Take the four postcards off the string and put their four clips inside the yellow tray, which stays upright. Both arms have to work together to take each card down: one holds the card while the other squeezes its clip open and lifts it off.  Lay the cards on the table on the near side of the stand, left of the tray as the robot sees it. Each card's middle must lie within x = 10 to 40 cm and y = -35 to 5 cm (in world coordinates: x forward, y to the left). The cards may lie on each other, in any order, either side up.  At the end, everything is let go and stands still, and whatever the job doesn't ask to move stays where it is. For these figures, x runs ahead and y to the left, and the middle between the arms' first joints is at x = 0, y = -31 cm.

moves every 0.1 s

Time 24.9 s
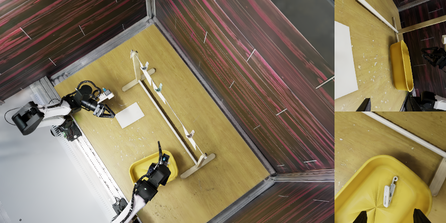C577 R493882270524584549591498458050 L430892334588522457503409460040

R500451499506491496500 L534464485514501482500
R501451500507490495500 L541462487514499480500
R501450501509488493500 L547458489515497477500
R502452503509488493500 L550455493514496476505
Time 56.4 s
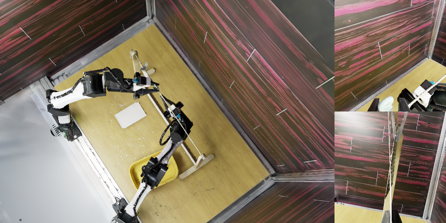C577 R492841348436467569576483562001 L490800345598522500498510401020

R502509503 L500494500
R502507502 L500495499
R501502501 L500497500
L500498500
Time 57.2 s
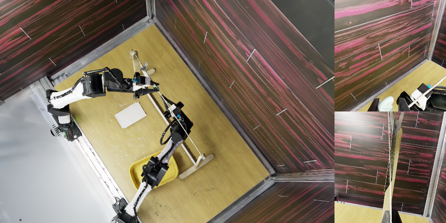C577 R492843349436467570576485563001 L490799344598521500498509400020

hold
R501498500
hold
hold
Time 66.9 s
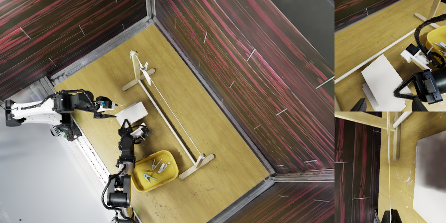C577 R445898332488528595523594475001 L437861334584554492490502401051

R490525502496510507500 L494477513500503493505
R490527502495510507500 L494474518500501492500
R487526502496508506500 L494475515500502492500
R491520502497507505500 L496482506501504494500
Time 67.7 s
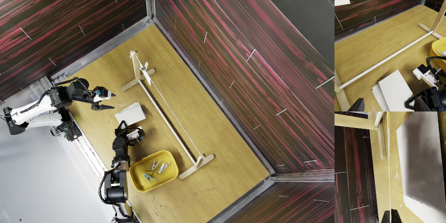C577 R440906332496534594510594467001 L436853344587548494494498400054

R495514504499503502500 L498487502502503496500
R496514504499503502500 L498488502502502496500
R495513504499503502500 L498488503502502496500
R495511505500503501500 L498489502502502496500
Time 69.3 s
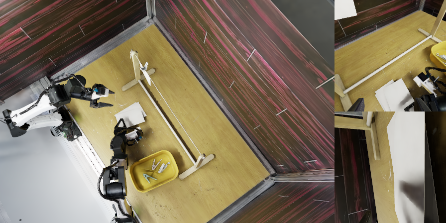C577 R438910333498535594506594465039 L435849346589544493492500400054

hold
hold
hold
hold
R500499485 L502498502500501500500
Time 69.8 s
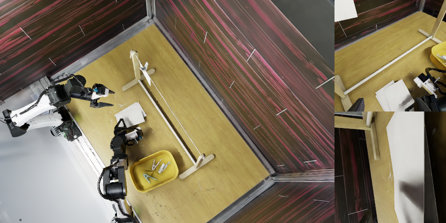C577 R438910333498535594506594465039 L435849346590544493492501400054

R500497471 L504495503501502500500
R502488460498500496500 L506491505503503499500
R503471460499499492500 L507488505503504499500
R504463471501499491500 L506490504503503499500
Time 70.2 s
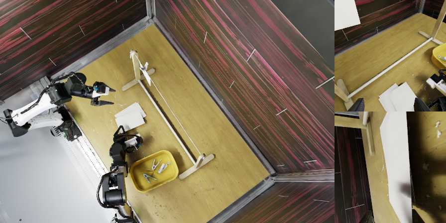C577 R438907322498537593508593464039 L437846348590542492490503401054

R507466477499498484500 L507488504504504498500
R510476478493497479500 L508487505504505498500
R514480481494495474500 L510482508505506498500
R518478485497494472500 L511480509506507497500
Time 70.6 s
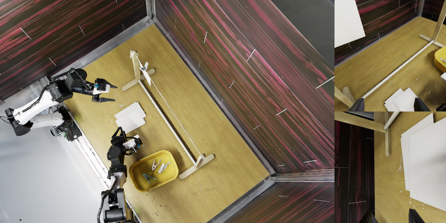C577 R440894319501534594525591467039 L440840351592539491487509401054

R521479491501493473500 L511480507506508498500
R524480494504492473500 L510482506506508498500
R523477498508490475500 L510483506505508499500
R519472501512488476500 L509485506505508499500
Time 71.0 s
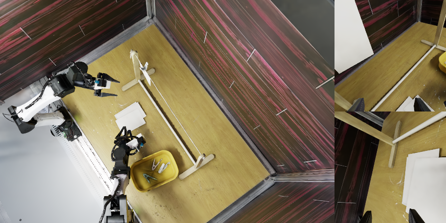C577 R448888319505529595547584472039 L443832354593535488481518403054

R516467505515487477505 L509485506504507500500
R515463507517486478505 L509486506504507500500
R515463510518486478500 L508486506503507500500
R515464514518486477500 L508487507503507500500
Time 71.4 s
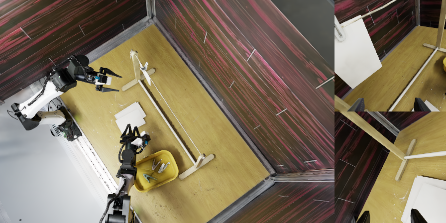C577 R456880322501515599564576487044 L447824358594532485476525406055

R514463519519486477500 L508487507503507501500
R513461520520486476500 L508487506503507501500
R513460520520486476500 L508487506502507501500
R514461520519487475500 L507489506501506502500
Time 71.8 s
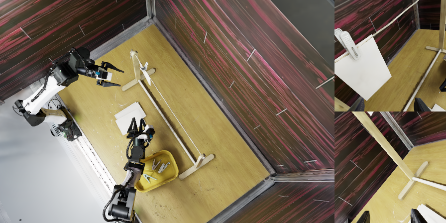C577 R463871329493500600578563506044 L450816361594529482472532410055

R514462521519488475500 L508489506501506502500
R515465521518488475500 L509490506501506502500
R515468522517489475500 L510491507500505502500
R515471522517490476500 L510492507499505503500
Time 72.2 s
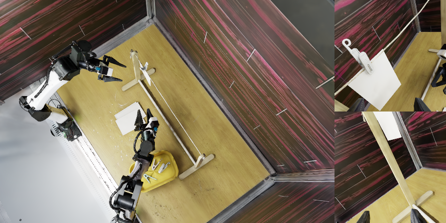C577 R471861338483484597588542522044 L453809364594527479469538413055

R514472522517490476500 L511494507499504504500
R513475522516490476500 L511496507498504504500
R513477521516490477500 L511500506497503505500
R511479520515490478500 L510503505496502505500
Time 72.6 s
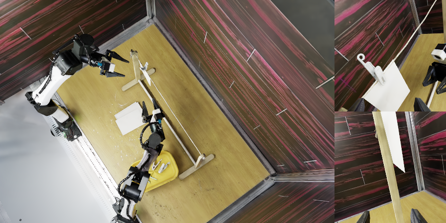C577 R477852348471472591592518535044 L457803366594526477468542415055

R506487512510492483500 L507507504496501505500
R503492510509492486500 L506508502495501505500
R502494509508492487500 L506508502495501505500
R505494512508493488500 L508507502496501505500
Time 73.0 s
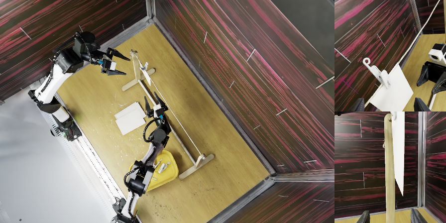C577 R478847353460465585591500543044 L458800367594526477467543416055

R506499508505495490500 L507510502495501505500
R504500506504495492500 L507512501495501506500
R503500506503496493500 L506512501495501506500
R503500507503496493500 L506511501495501505500
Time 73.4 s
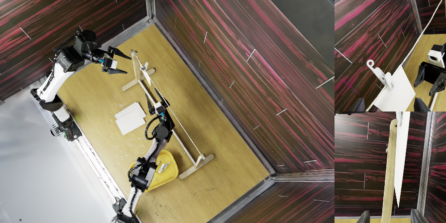C577 R479845355453463580588489546044 L459799368594526477467543416055

R503502507502496494500 L506512501495501505500
R504503507502496494500 L506512500495501505500
R505504507502496495500 L507511500495501505500
R505505505500497496500 L506512500495501505500
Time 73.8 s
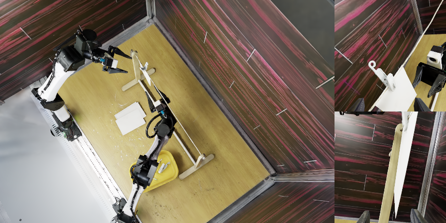C577 R479843358448461576585481548044 L460799369594526477467543416055

R505507503498498498500 L505513500495501505500
R505507501496499500500 L504514500495501505500
R505506501496499500500 L504513500495501505500
R506506501496500501500 L504513500495501505500
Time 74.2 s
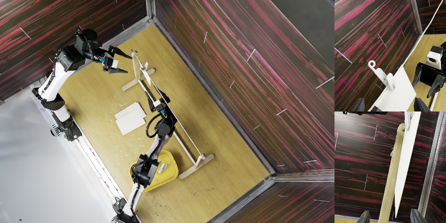C577 R478844358447461575584479549044 L460800369593527476467541415055

R506506501496500501500 L504512500496501505500
R506506502496500501500 L502508499497500503500
R504505502497500501500 L501503498
R502504502 L499499497
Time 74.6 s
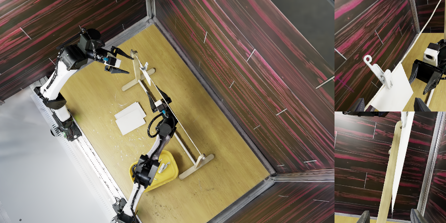C577 R480845358447463576585480549044 L461803369592530475465537414055

R500503501 L499499498
R499502501 L499499499
L498498499
L498496499
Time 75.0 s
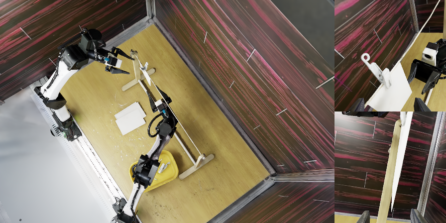C577 R480845358447463576585481550044 L461804369592530475464536414055

L497494499
L498494499
L499496500
L500497501
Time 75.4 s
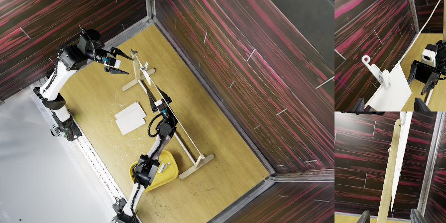C577 R480845358447463576585481550044 L460802369592530475465537414055

hold
hold
hold
R499496507 L509502500
R497492514 L517504499
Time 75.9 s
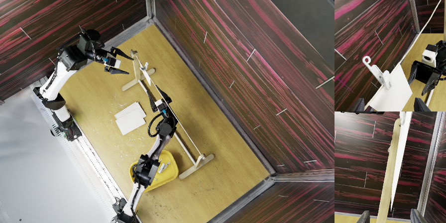C577 R480845359447463576585481550044 L461802368592529475465538414055

R497489519 L523505499501500500500
R495488522 L526508502
R495489522 L527511506
R497492521 L526512507
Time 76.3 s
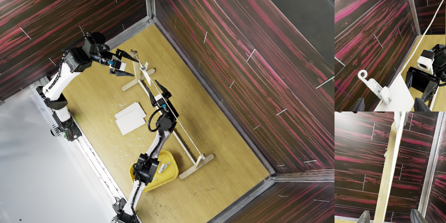C577 R479841364446463575584480551044 L467802366592529475464539415055

R500496516 L520510507
R501497514 L517508506
R501497512 L515507505
R500494512 L516507505
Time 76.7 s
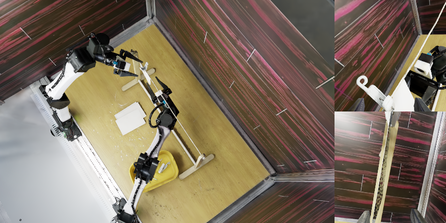C577 R480840368446463576584481551044 L470803366592529475465539415055

R499495509 L514508505
R499495509501502500470 L515509506
R499495510501501500470 L515510505
R499495510501501500484 L515510505
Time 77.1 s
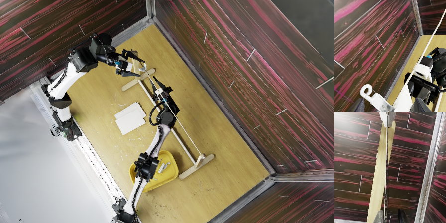C577 R481839370446463576584481551015 L473803366593529476465539415055

R499496508 L513510505
R498498505 L510509505
R498498504 L508508505
R497497502 L507508504
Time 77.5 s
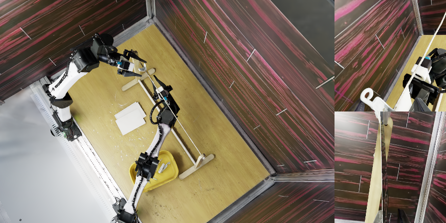C577 R481840371446464576584482551015 L474804366593529476465539415055

R497496502 L507508504
R497496502 L507508504
R498496501 L507508504
R500497500 L505506503
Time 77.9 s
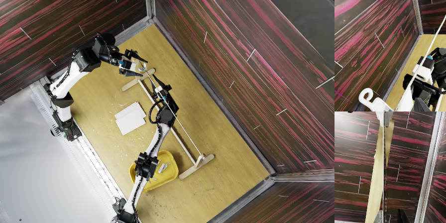C577 R480839372447463576584482550015 L476806367592530476465538414055

L502502501
L499498499
L499497499
L499497499
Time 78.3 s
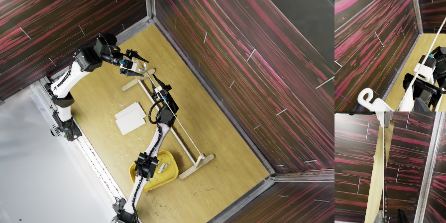C577 R480839372447463576585481550015 L476806368592530476465538414055

L499498499
hold
hold
hold
R501500499500501500486 L499501500500500501492
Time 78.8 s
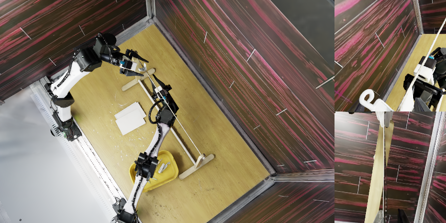C577 R480839372447463576585481550010 L476806367592530476465538414053

R500500500500500500486 L499500500500500501492
L499500500500500501495
L500502500
L501506501
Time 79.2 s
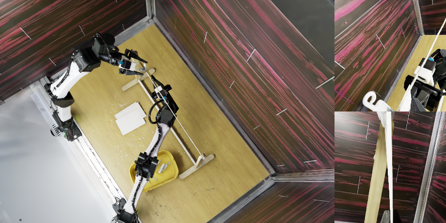C577 R480839372447463576585481550002 L475804367593529476465539415047

L502507501
L502505501500500501466
L501502500500500501466
L500501500501500500481
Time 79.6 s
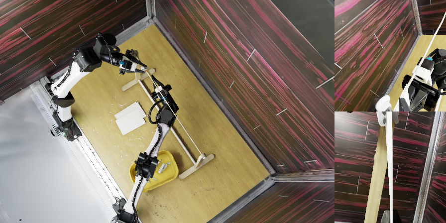C577 R480839372447462576585481549002 L476805367592530475464538415021

L500502503501499501493
L500502503501500500493
L500502503500500500493
L501502503500495499490
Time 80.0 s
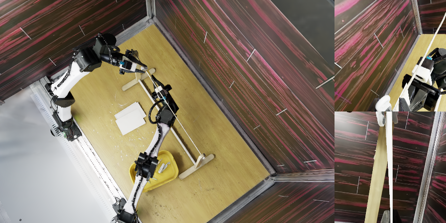C577 R480839372447463576585481549002 L476805367592530475464539415020

L501502502499490498490
L500499502498486498490
L500497504497483498490
L501493505496484498490
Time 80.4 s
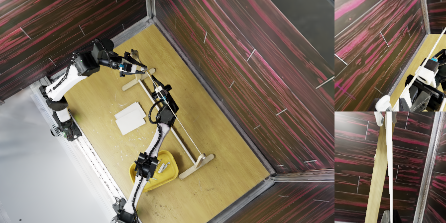C577 R480839372447463576585481549002 L476805366595528484474540412020

L500491505496484498490
R500502499 L498487504496486498490
R501504500 L496484503497487497490
R501505500 L494481501498490497490
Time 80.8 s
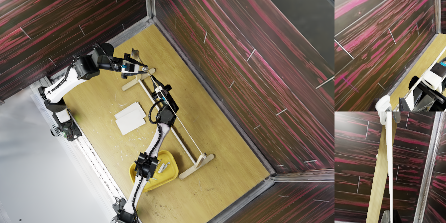C577 R480839372447463576585481550002 L477805367596529495484537409020

R501506500 L493478500499493496490
R501508500 L492476499499495496490
R501509501 L493476498499497496490
R500509501 L495478497499499496490
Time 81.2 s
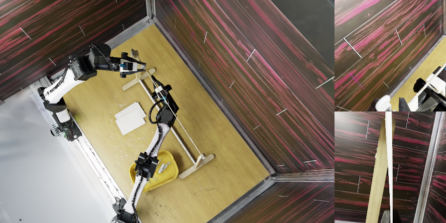C577 R480840372447463576585481550002 L476800368596527501490539408020

R501509501 L497484496
R501505500 L498491496
R500503499 L498494496
L498494495
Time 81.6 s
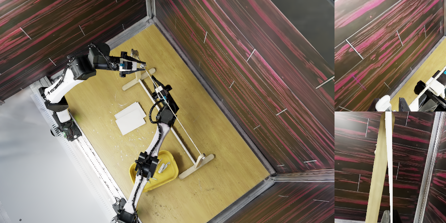C577 R480841372447463576585482550002 L476799368596527501490538408020

L498493495
L498492495
R500502499 L499491496
R500503500 L499492496
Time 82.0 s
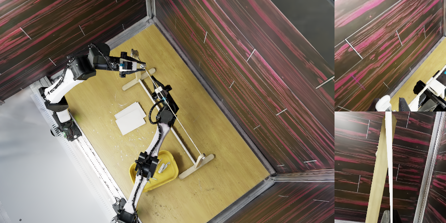C577 R480841372447462576584480550002 L476798367596527501491537408020

R500503500 L498493497
R500504501 L499497498
R501503501 L499497498
L499497498
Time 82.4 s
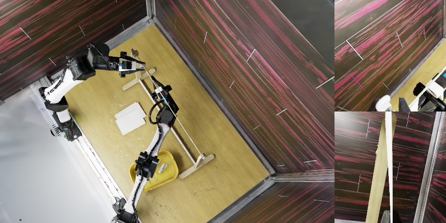C577 R480842372447463576585481550002 L475798367597526501491537407020

L499497498
L499497499
L499497499
L499498499
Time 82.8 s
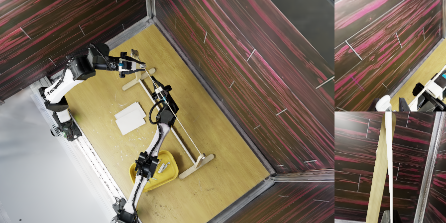C577 R480842372447463576585481550002 L475798367597526500490536407020

L499497500
L500498500
L499498500
R499498500 L499498500
